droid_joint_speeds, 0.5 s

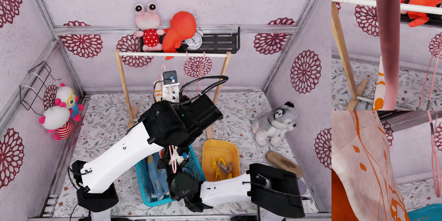R joints 76 102 47 66 68 9, 241 46 252, 99 14 8, 16 -94 -31, 6. L joints -65 106 136 -88 -68 -55, 280 55 454, 93 20 -30, 21 -98 0, 4. Camera -130 61 886, 64 -1 -77, -2 -100 -1

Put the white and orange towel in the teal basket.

[0.00, 0.00, 0.00, 0.00, 0.00, 0.00, 1.00, 0.00, 0.00, 0.00, 0.00, 0.00, 0.00, 1.00]
